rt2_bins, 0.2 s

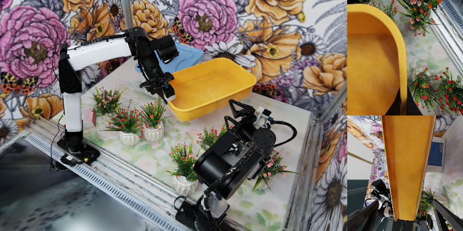R 312 -227 247, 53 84 11, 12 5 -99, 94. L 244 -4 245, -3 -42 -91, -83 51 -21, 7. Camera -265 -341 810, 59 35 -73, 51 -86 0

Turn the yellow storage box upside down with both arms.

0 128 128 128 128 128 128 0 129 128 128 128 128 128 255
